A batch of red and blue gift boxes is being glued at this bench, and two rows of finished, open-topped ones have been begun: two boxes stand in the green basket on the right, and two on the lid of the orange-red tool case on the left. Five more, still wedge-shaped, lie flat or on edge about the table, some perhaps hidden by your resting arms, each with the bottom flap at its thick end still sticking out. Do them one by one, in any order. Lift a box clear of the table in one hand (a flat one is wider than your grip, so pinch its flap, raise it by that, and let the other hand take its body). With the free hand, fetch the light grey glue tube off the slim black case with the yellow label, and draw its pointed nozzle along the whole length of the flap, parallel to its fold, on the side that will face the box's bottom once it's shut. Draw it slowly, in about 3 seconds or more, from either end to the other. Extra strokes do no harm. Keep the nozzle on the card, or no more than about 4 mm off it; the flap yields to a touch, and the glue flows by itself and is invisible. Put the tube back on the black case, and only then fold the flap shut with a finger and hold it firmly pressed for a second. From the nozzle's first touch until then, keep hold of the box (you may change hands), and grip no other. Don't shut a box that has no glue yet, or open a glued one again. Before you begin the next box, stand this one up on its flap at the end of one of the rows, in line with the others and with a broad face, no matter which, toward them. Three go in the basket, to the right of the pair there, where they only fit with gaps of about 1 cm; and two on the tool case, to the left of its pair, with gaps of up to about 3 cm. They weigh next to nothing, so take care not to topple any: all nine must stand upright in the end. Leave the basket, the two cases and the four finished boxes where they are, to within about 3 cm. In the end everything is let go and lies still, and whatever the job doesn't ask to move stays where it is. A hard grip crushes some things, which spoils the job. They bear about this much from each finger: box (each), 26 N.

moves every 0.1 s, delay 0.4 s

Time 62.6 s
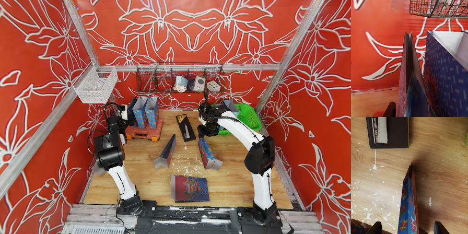C548 R541683381488598515597508523057 L426674428525507597597497475027

L500499500500501500514
L501500500500501499509
hold
hold
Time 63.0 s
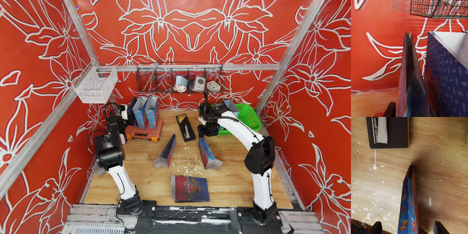C548 R541683381488598515597508523057 L426674428524507597597497476027

hold
hold
hold
L500496498
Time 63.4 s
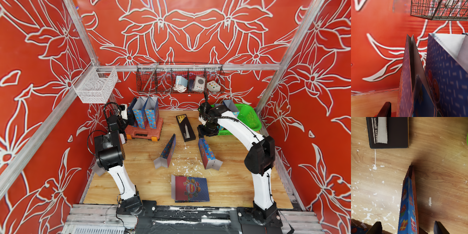C548 R541683381488598515597508523057 L426673428524507597597497476037

L500491497
L499479495
L499468492
L499455488
L499447484501501502500
L495455473498500502500
L492468466494500502500
L492483468493500502500
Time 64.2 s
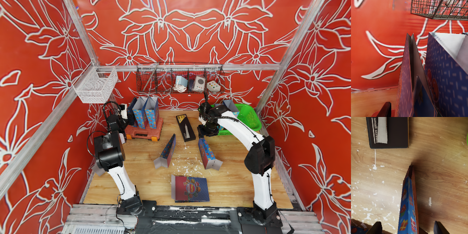C548 R541683381488598515597508523057 L426671428525509596597495475037

L495496469492501502500
L497505472491501501500
L498508473491501501500
L498505475492501501500
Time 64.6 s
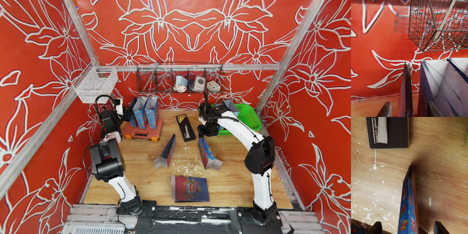C548 R541683381488598515597508523057 L424656421524507597597497476037

L499503477494501501500
L500504479495501501500
L500504482496501501500
L500503483496501502500
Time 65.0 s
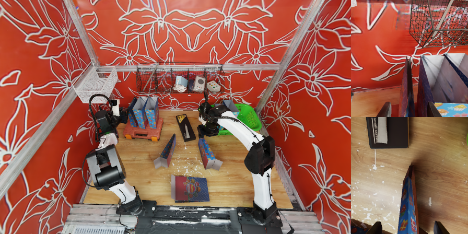C548 R541683381488598515597508523057 L423655415524514596597496476037

L500502483497501502500
L500500482497501502500
L501499485
L501501488
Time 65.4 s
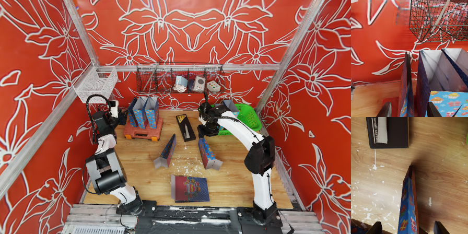C548 R541683381488598515597508523057 L422655411525518595597496476037

L502502490
L501501491
L501501491
L501500491
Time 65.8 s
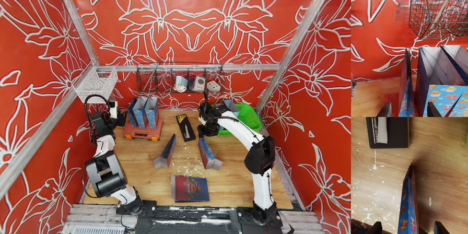C548 R541683381488598515597508523057 L422655409525520595597496476037

L501500493
L501499496
hold
hold
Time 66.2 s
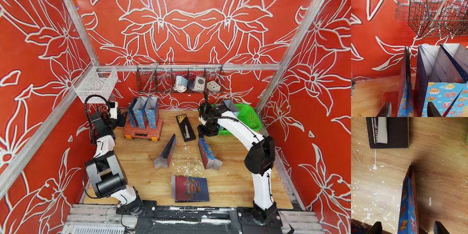C548 R541683381488598515597508523057 L422655408525521595597496475037

hold
hold
hold
hold
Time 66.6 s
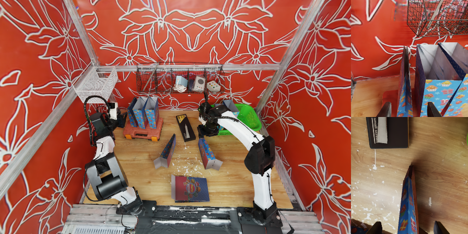C548 R541683381488598515597508523057 L422655407525521595597497475037

R499506500498500500500
R499511500496500499500
R498521499492499498500
R497528497489499497500
R498528494489499498500
R499524492489499498500
R499517492491499499500
